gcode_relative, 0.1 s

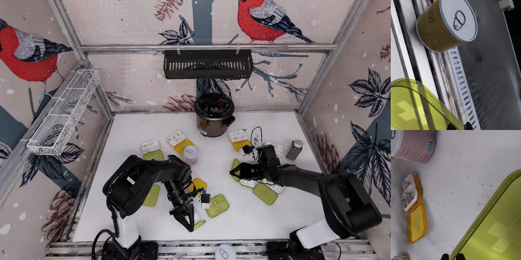R 297 -105 70, 29 72 -63, 21 -69 -69, 5. L 68 79 90, -79 -41 -46, -59 26 77, 6. Camera -133 59 872, 65 0 -76, 0 -100 -1

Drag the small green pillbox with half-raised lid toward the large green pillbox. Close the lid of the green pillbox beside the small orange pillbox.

T1 G91 G1 X-1.5 Y-5.0 Z0.9 A2.9 B-0.7 C2.0 S1.6
T2 G91 G1 X-0.5 Y-2.5 Z0.1 A-0.9 B1.2 C1.4 S1.7
